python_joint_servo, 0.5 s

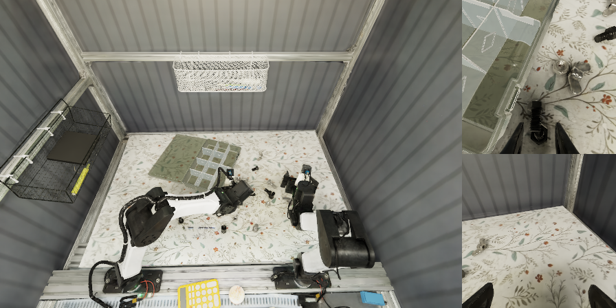R joints -3 84 16 53 11 5, 370 -353 110, 94 -24 -26, -25 -97 -4, 94. L joints -58 119 80 -21 -34 -48, 332 -56 48, 69 -5 -72, -4 -100 3, 32. Camera -124 -50 874, 63 -1 -77, -2 -100 -1
right.servo_j([-0.060, 1.465, 0.285, 0.923, 0.194, 0.083])
right.gripper.move(0.094)
left.servo_j([-1.020, 2.080, 1.394, -0.374, -0.598, -0.832])
left.gripper.move(0.032)

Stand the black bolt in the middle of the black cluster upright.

left.servo_j([-1.018, 2.118, 1.381, -0.352, -0.583, -0.817])
left.gripper.move(0.033)
